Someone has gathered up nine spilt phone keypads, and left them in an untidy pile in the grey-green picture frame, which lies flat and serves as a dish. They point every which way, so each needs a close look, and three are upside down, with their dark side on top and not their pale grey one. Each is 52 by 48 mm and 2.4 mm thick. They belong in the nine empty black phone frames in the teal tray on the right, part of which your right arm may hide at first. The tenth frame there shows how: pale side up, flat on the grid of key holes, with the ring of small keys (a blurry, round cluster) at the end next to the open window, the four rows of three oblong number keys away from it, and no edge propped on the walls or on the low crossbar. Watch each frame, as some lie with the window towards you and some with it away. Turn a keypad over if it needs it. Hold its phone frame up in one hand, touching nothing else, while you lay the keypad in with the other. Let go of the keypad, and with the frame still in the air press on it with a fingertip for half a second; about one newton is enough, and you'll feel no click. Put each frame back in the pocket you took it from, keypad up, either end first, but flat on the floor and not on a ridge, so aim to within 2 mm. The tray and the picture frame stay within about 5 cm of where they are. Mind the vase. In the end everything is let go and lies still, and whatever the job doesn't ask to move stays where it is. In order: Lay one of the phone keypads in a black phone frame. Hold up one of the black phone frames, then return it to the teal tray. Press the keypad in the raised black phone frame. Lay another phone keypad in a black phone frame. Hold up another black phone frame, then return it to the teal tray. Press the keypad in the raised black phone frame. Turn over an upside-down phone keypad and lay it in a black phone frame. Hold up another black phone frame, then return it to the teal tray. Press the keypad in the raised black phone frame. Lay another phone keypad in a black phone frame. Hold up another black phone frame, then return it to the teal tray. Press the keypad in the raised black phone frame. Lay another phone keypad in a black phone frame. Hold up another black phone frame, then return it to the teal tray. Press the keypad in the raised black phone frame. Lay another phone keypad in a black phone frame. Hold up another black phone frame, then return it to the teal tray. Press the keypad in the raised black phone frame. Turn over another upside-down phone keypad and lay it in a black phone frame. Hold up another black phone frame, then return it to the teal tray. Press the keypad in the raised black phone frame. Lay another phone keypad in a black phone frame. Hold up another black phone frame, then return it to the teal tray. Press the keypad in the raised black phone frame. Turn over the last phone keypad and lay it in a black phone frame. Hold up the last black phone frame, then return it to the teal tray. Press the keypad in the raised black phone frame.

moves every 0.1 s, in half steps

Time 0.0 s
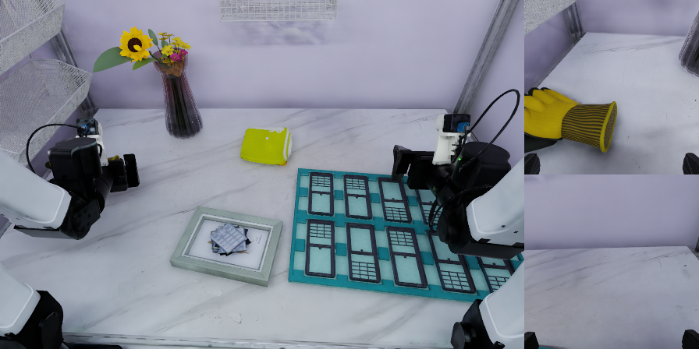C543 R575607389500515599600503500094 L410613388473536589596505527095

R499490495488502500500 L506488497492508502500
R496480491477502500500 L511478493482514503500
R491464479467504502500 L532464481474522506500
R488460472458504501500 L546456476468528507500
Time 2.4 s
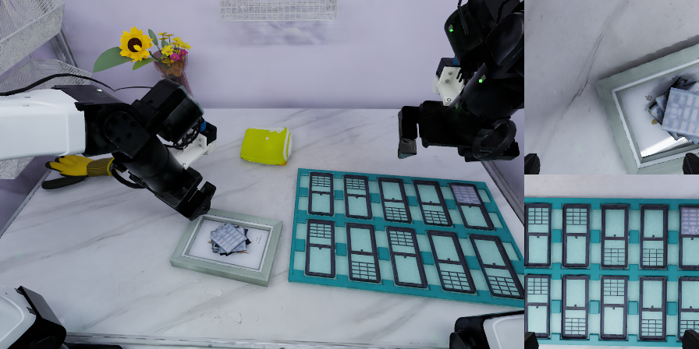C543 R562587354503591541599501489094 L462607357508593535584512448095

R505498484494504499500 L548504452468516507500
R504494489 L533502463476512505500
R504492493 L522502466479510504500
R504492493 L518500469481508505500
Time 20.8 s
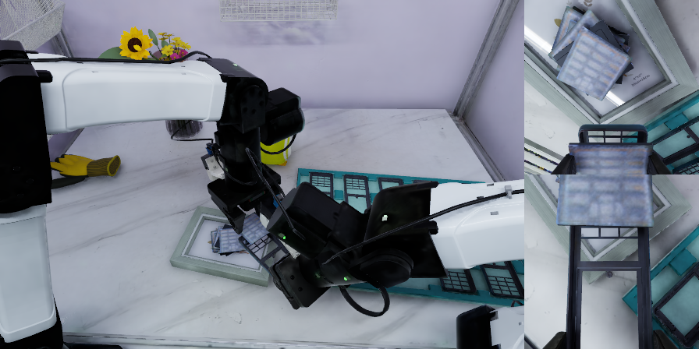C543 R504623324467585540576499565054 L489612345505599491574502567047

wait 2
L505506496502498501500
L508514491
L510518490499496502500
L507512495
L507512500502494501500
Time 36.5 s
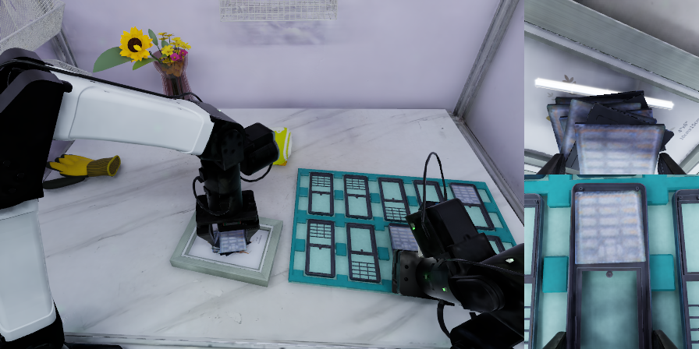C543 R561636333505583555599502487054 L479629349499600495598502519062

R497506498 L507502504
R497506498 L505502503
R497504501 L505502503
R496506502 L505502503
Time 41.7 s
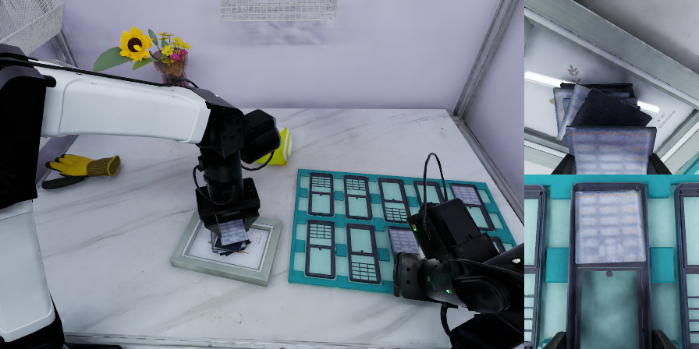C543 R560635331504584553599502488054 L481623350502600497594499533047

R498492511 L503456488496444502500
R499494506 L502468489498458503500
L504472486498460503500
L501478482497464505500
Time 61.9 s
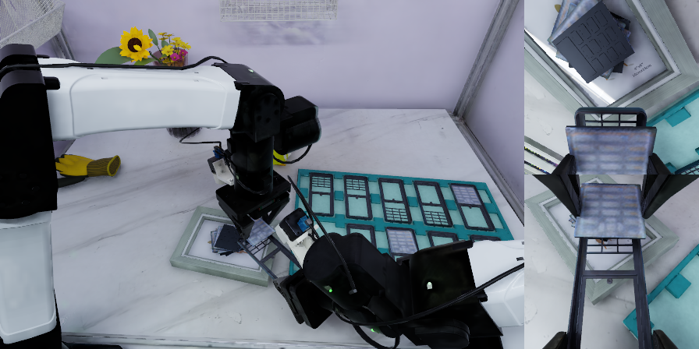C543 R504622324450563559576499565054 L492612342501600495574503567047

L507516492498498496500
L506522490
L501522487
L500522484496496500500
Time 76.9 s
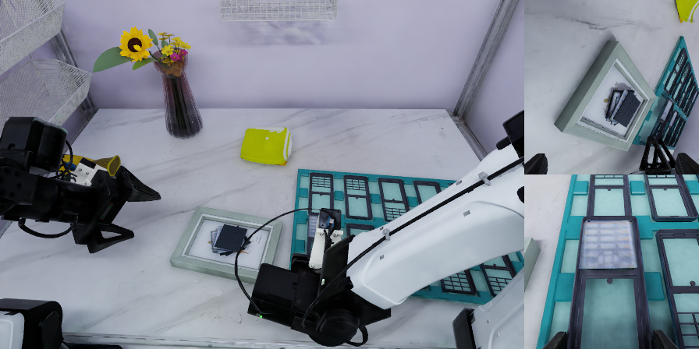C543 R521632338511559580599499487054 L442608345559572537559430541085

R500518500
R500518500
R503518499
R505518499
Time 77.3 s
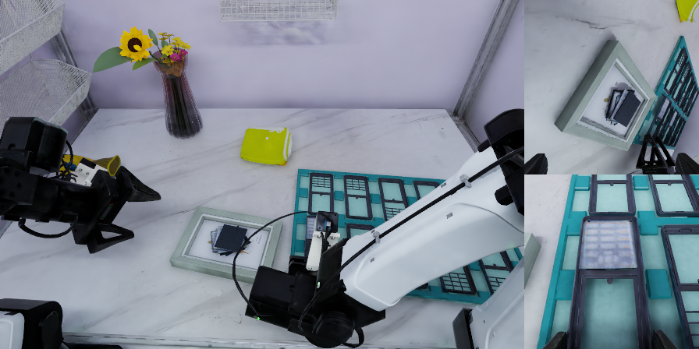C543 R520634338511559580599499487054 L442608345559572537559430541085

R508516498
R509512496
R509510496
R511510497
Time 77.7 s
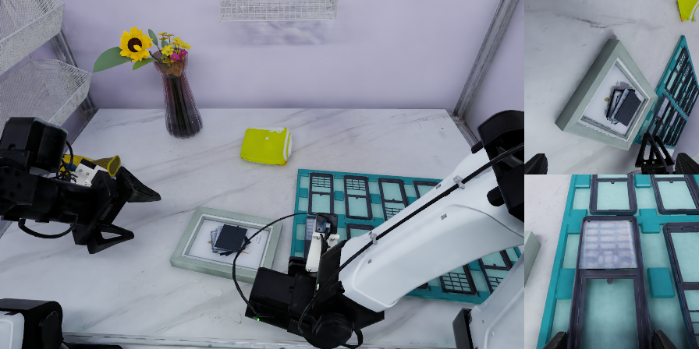C543 R520634338511559580599500487054 L442608345559572536559430541085

R511512497
R511514497
R508514498
R505514499
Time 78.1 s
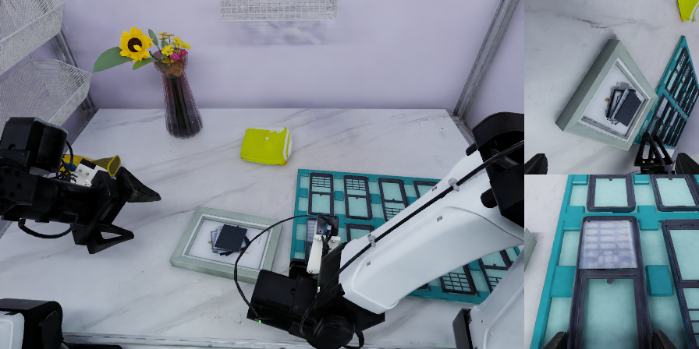C543 R520636338511559580599499487054 L442608345559572536559431541085

R505514499
R505510499
R505508499
R505506499
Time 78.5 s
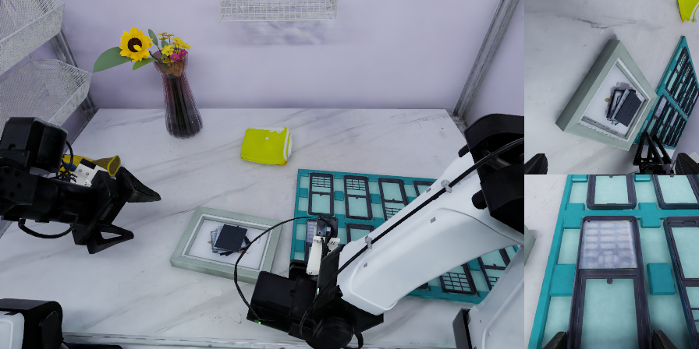C543 R520637338511559580599499487054 L442608345559572536559431542085

R505506499
R505506499
R505504499
R505504499
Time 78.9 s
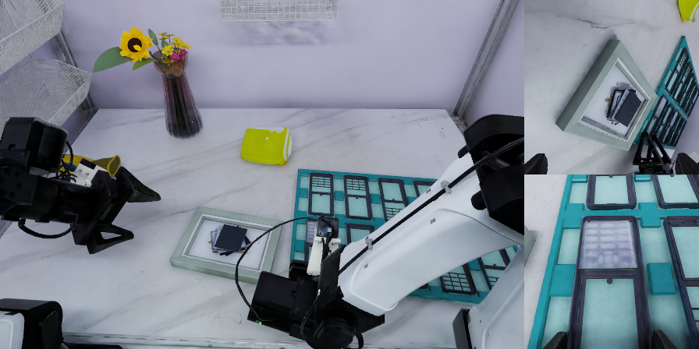C543 R520637338510559580599500487054 L442608345559572536559431542085

R505504499
R504504498
R504504498
R504504498
R504504498
R504504498
R504504498
R504504498
R504502498
R504504498
R504502498
R504502498
R504502498
R504502498
R504502498
R504502498
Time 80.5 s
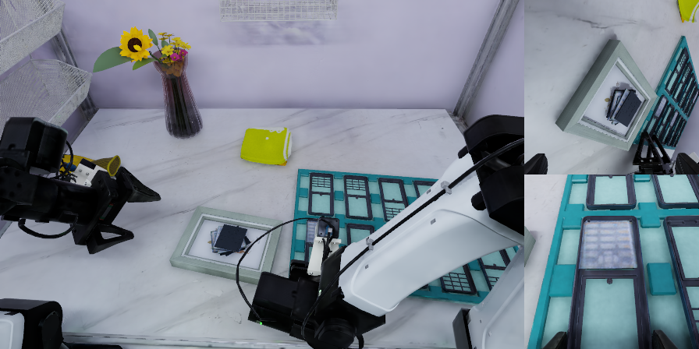C543 R520637338510558581599501487054 L442608345559572536559431542085

R501502498498498499517
R501502498498498499517
R501502498498498499513
R505504499
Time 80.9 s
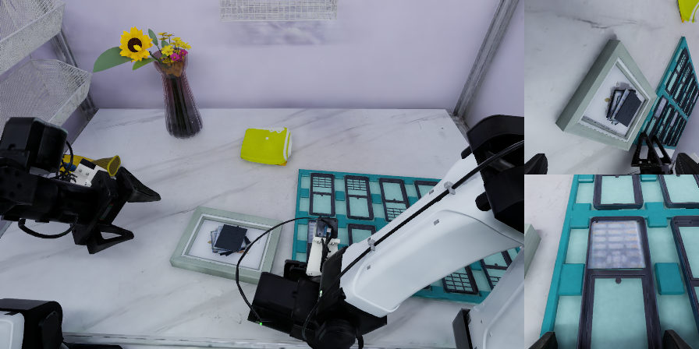C543 R519637338508559580599501489069 L442608345559572536559431542085

R505504499
R505504499
R505504499
R507504500
R507500500
R505498499
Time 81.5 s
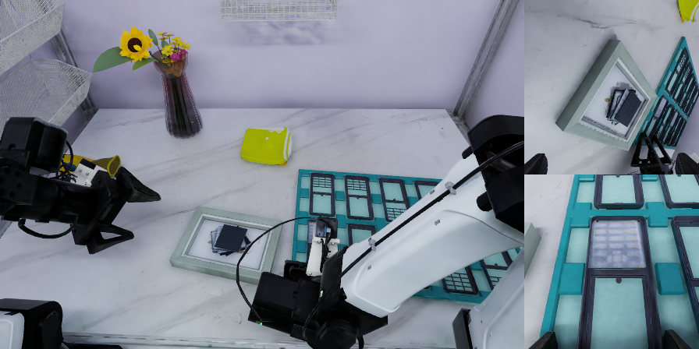C543 R519637338508559580599501489069 L442608345559572536559431542085

R507486500
R507474500
R506460501
R497446505505504503500
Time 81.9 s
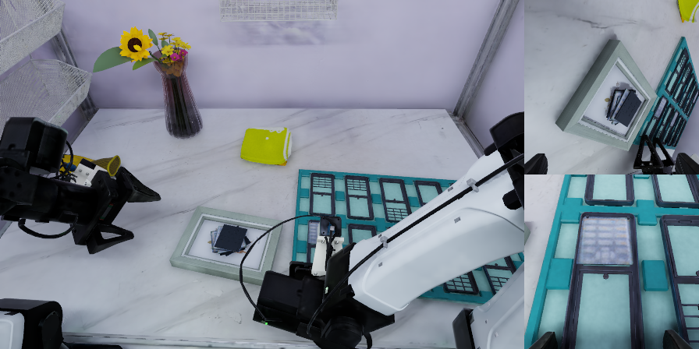C543 R523635336511562578599496490069 L442608345559572536559431542085

R488452509508504507500
R479460513510504510500
R476468514511504513500
R470470515512504516500
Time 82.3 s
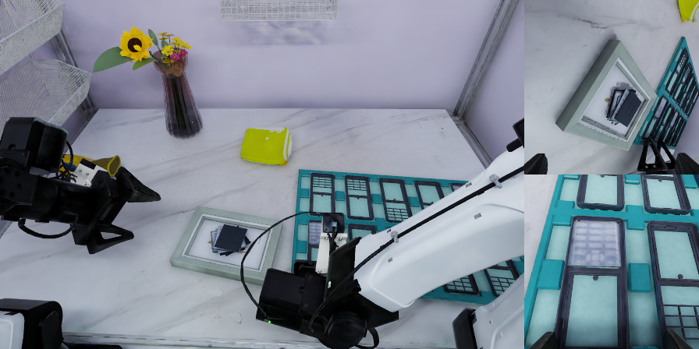C543 R525634336513562577599492490069 L442608345559572536559431542085

R468470516511504518500
R468470516512504519500
R470472515512502516500
R481480512509502512500
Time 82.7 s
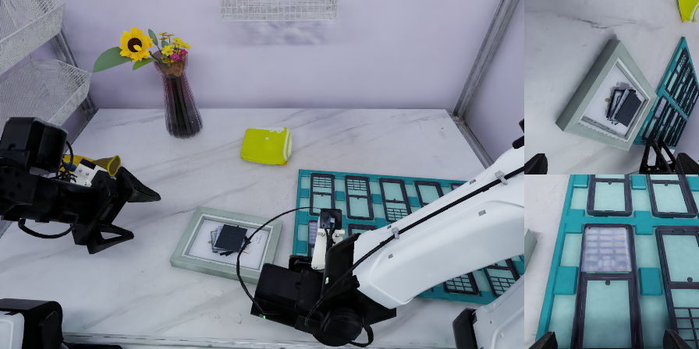C543 R521631337510562578599497489069 L442608345559572536559431542085

R490486510508502507500
R494490506507502504500
R498494503
hold
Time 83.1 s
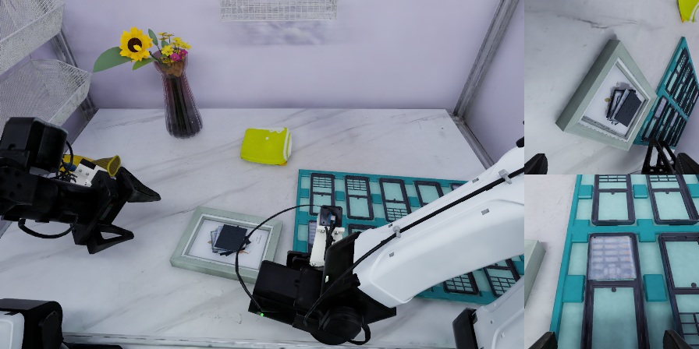C543 R521630338510559580599500488069 L442608345559572536559431542085

hold
hold
R489500503488500500493
R480498507477502503493
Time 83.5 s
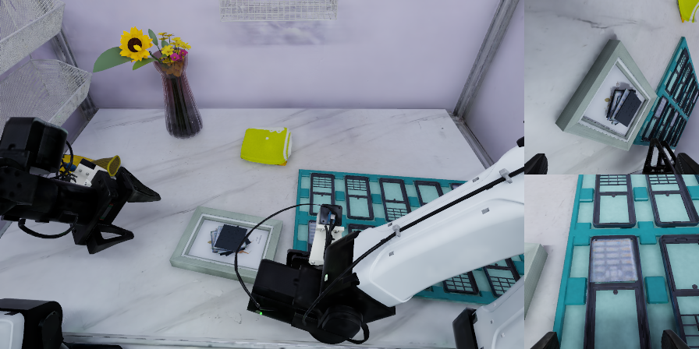C543 R519629338509560580599502487065 L442608345559572536559431542085

R461496512465502505495
R453502510455500502500
R440508507445496499500
R435516504439494497500
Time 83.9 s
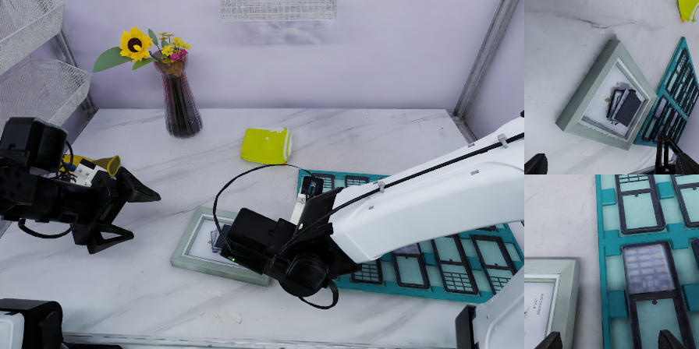C543 R510624344508571570598508481062 L442608345559572536559431542085

R432518502435494497500
R429516499434494499500
R429518496432494498500
R431518492431494500500
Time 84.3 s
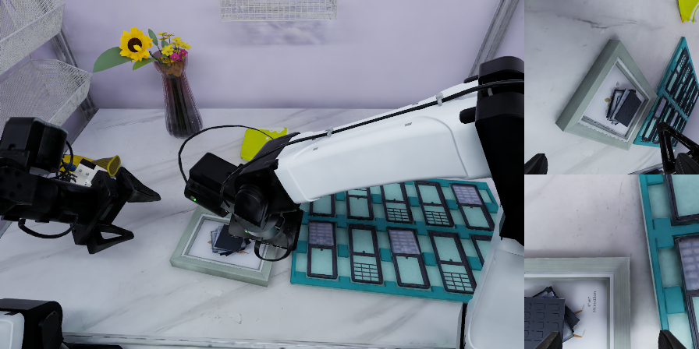C543 R495623350505587550597507478062 L442608345559572536559431542085

R461524480446492497500
R470524476448492498500
R474524473449492496500
R461518484453494498500
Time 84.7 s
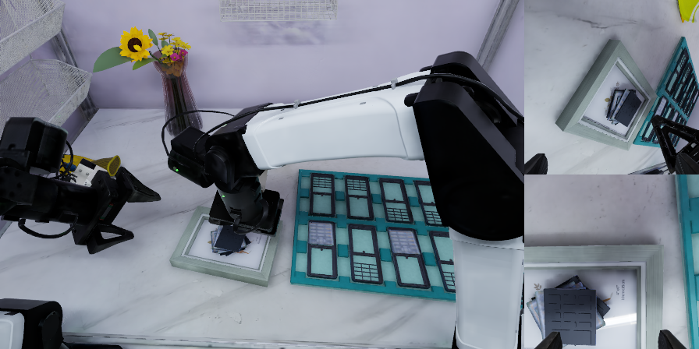C543 R487623351503595532597505476062 L442608345559572536559431542085

R473520482462494499500
R484522475463494497500
R487522474463494497500
R481520480466494499500
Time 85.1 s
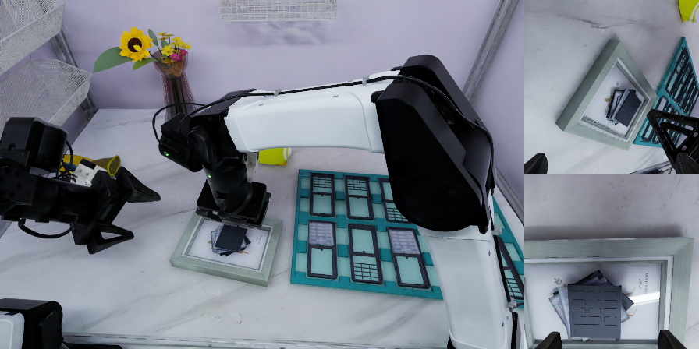C543 R482624352502598521597504475062 L442608345559572536559431542085

R485520482469496498500
R490520478469494498500
R490522478468496500500
R491526479466496499500
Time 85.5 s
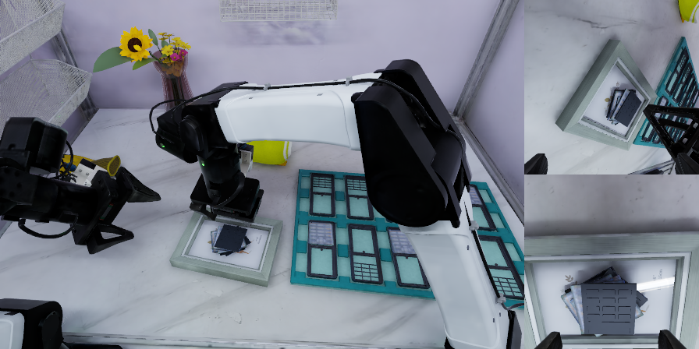C543 R479624353501599513597503474062 L442608345559572536559431542085

R491528479463496500500
R495526476470494499500
R502520473475494499500
R504516470480494498500
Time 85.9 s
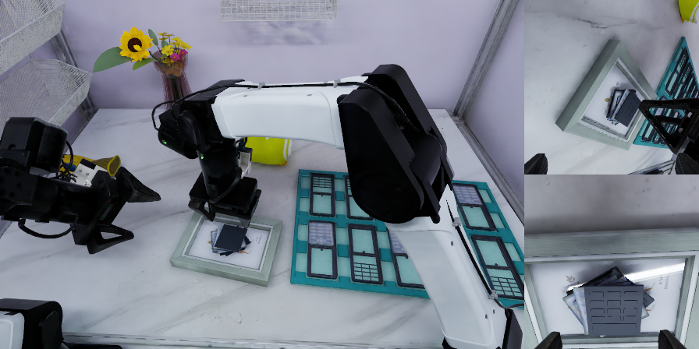C543 R479626353500600505596501473062 L442608345559572536559431542085

R502514476482494499500
R501514478485494498500
R500514479487494499500
R500514484489496498500
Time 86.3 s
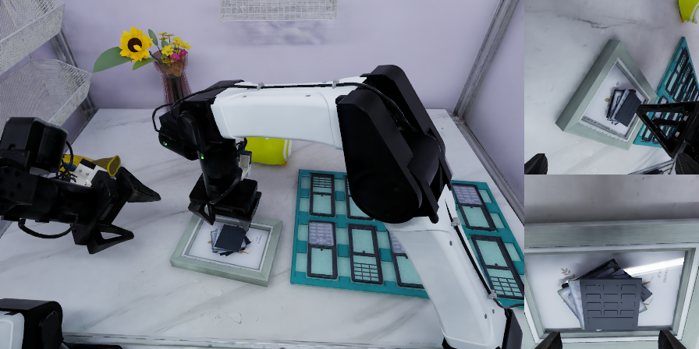C543 R479627351500600501597500475062 L442608345559572536559431542085

R500510488491498499500
R501506494
R501502498
hold
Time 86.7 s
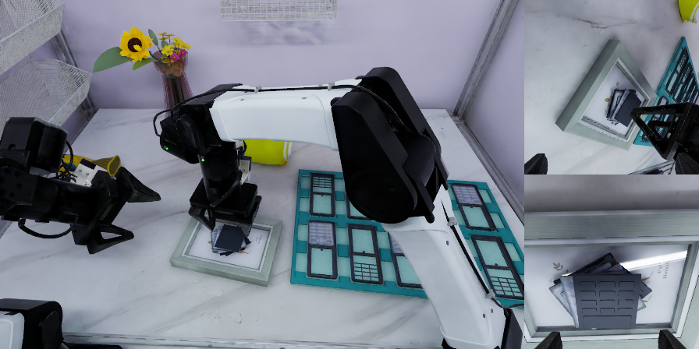C543 R479628349501600497597499476062 L442608345559572536559431542085

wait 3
R499510502
R498520503503500502500
R498528503
R501528503
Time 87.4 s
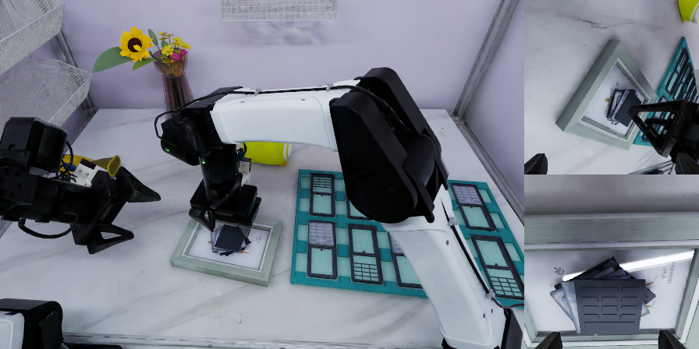C543 R478630350500600498597500476062 L442608345559572536559431542085

R501524503
R501524503
R503530502503502499500
R505526499
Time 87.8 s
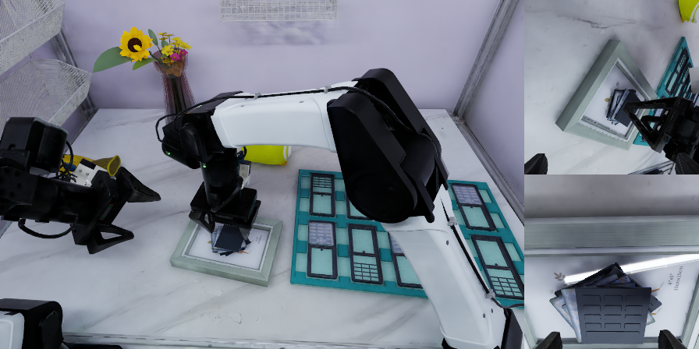C543 R478632350499600499597501476062 L442608345559572536559431542085

R504524500
R503520502
R504518500
R505518499
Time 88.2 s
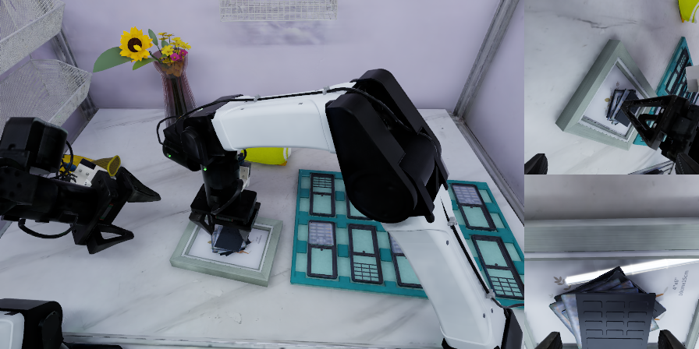C543 R478633350498600499597502476062 L442608345559572536559431542085

R507518500
R507518500
R507518500
R508520498
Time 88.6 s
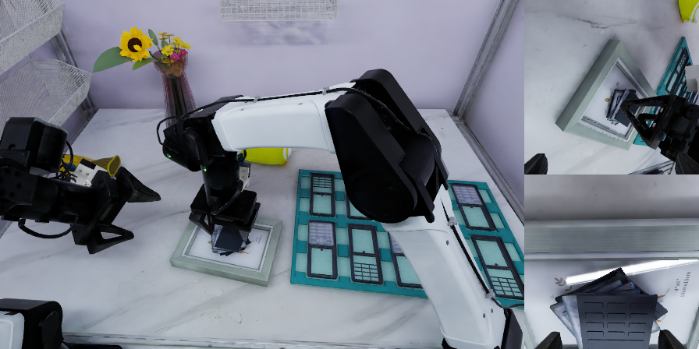C543 R477633351498600499597502476062 L442608345559572536559431542085

R508520498
R508520498
R508518498
R508518498
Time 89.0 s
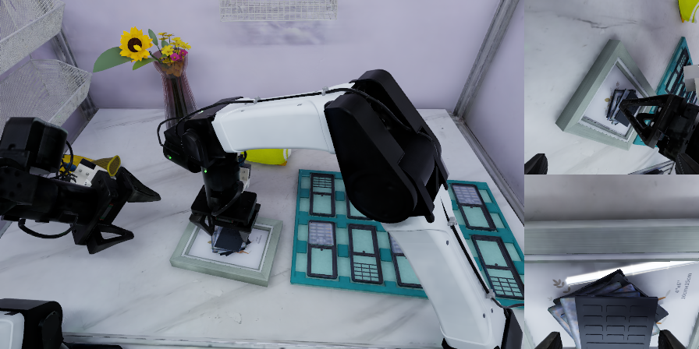C543 R478634350498600499597502476062 L442608345559572536559431542085

R507514500
R504508500
hold
hold
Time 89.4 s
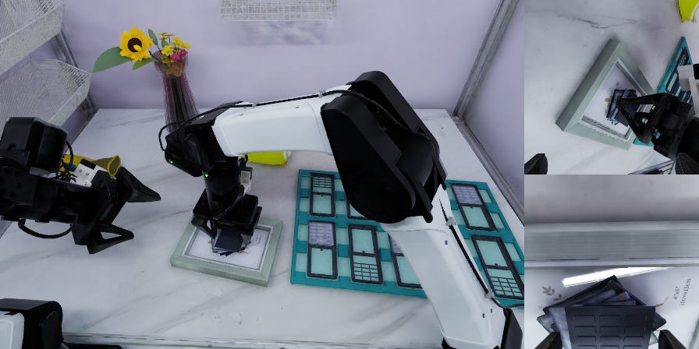C543 R478635350499600499597500476062 L442608345559572536559431542085

hold
hold
R500498500502500501481
R500498500501500503481
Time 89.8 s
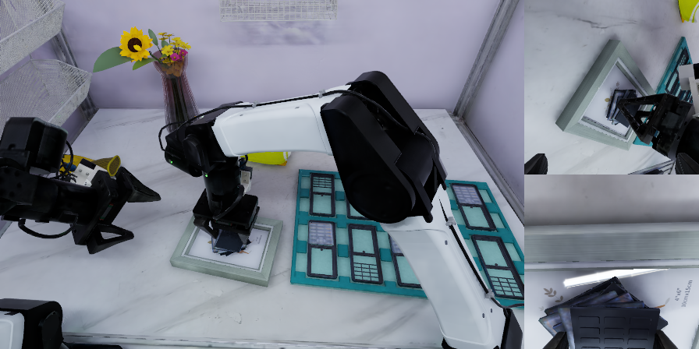C543 R478636351499600500597501475050 L442608345559572536559431542085

R501498498499500502490
R504498498
R502498497
R502498497
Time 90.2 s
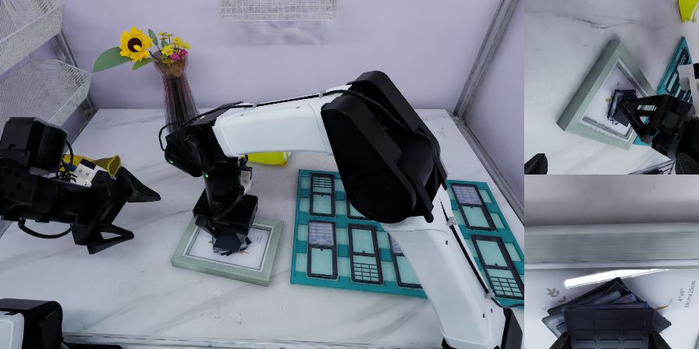C543 R478636351499600500597501475047 L442608345559572536559431542085

R502498497
R502498497
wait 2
R502494497
R502492497
R501484498
R501476498
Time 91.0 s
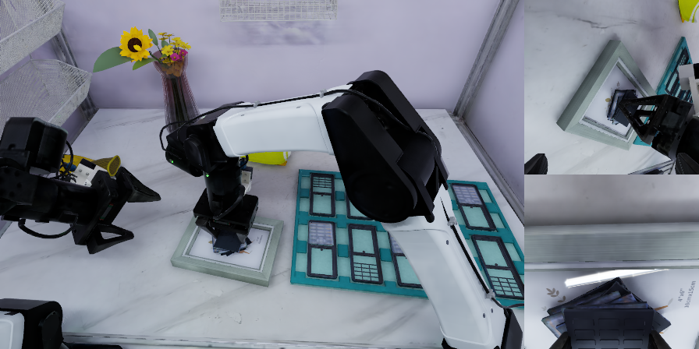C543 R478636351498600500597502475047 L442608345559572536559431542085

R499438490
R496400484
R488382481
R486382480506500506500
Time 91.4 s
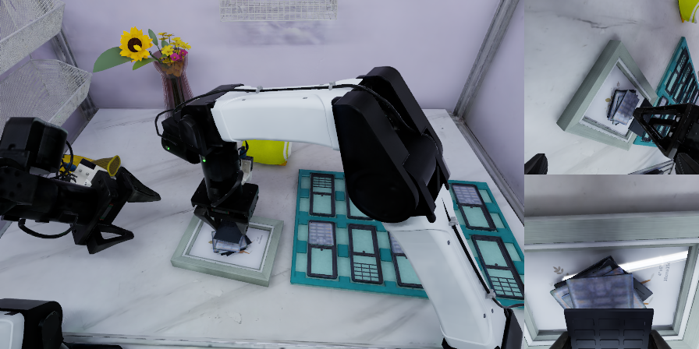C543 R479626350500600498597499474047 L442608345559572536559431542085

R490414478
R492446482
R494468494
R492476502
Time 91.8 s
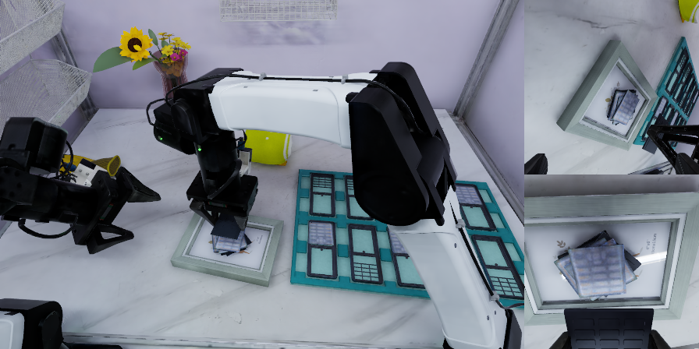C543 R479621347502600498597498475047 L442608345559572536559431542085

R488476505506500506500
R485476505506500506500
R485476505506500506500
R489482503504500505500
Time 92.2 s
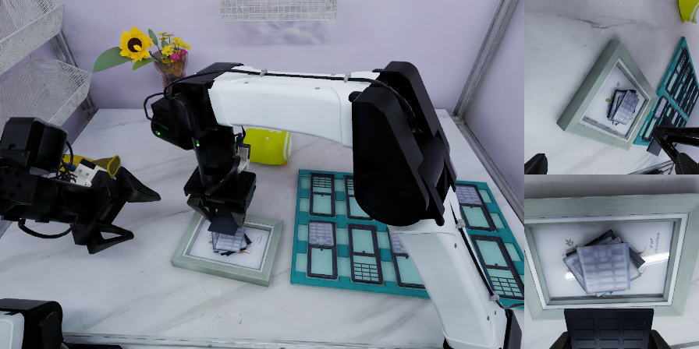C543 R478618347499600499597500474047 L442608345559572536559431542085

R496492500
hold
hold
hold
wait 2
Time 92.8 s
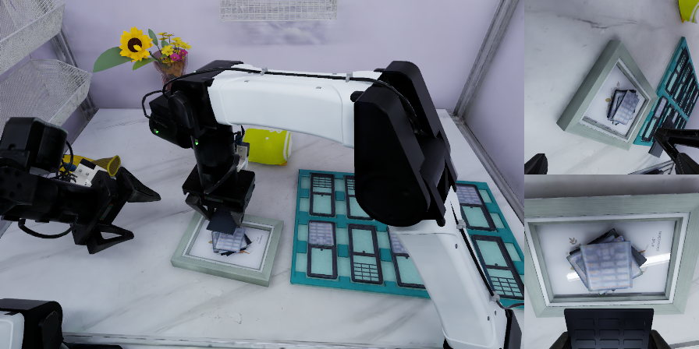C543 R478618347499600500597501474047 L442608345559572536559431542085

hold
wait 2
R502500504508492502500 L507500504507508495500
R504500505516484505500 L514498508515514490500
R505500507525474505500 L526496515522522485500
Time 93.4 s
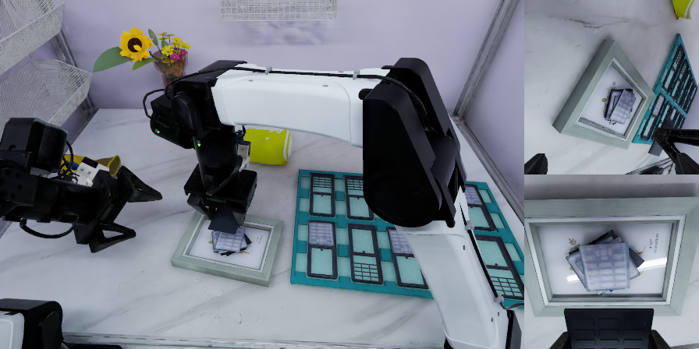C543 R479617347498600503597502477047 L443608346562569537559428537085

R502500513530468508500 L533496519526528483500
R499502522536462509500 L544492528530532480500
R500504528541460510500 L550488533535534479500
R497502533542458511500 L556484535539536476500
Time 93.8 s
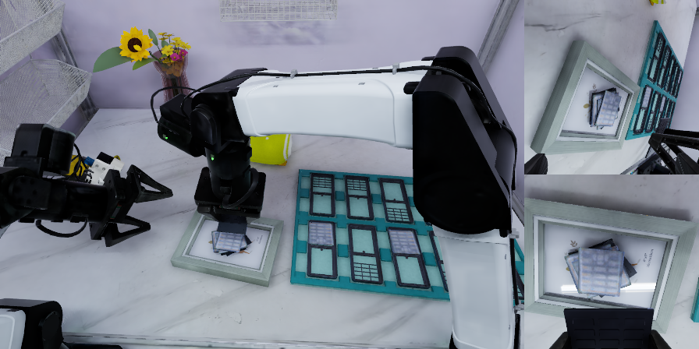C543 R482616347494598517600507494047 L448609349572560535556420521085

R494500534544456512500 L561482535542538476500
R491498536546456513500 L562474536545538473500
R491496536546456513500 L562472536545538473500
R488494537546456513500 L561472535547538474500
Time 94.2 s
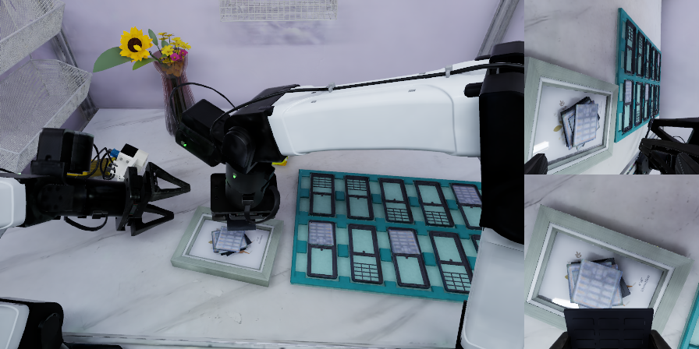C543 R484615349485593533598511515047 L457609355584546530548412499085

R485492538548456514500 L562470533547540474500
R485490538548456514500 L561470530548540472500
R487488539548456514500 L560468528548538472500
R487484539549456514500 L560464528551538472500
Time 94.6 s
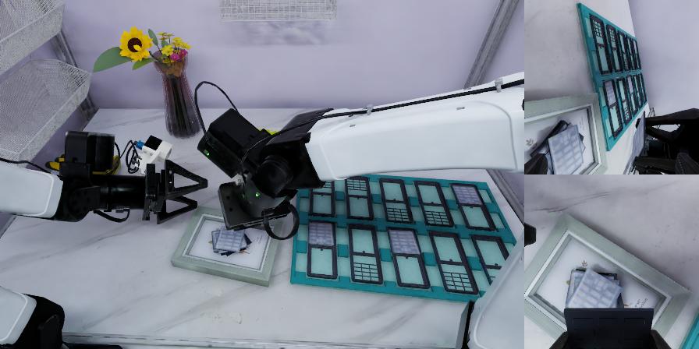C543 R485615350472585545592510538047 L466610360592532521536409478085

R487482539549456514500 L560458528553538473500
R486480540549456514500 L562456529554538471500
R483478538550456517500 L561452530554538471500
R480476535549454519500 L553458521549536471500
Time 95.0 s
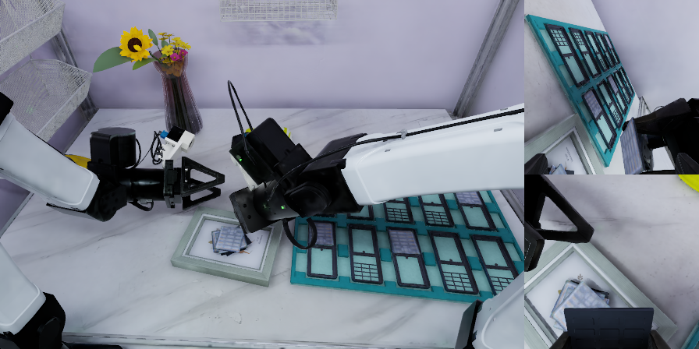C543 R487615353460574554583504556047 L475608365598518509520412456085

R480474530549452519500 L546462513545534473500
R479468529549450519500 L535466504542532476500
R478466526551450520500 L529470498538530478500
R480464523551450520500 L516476496530522485500
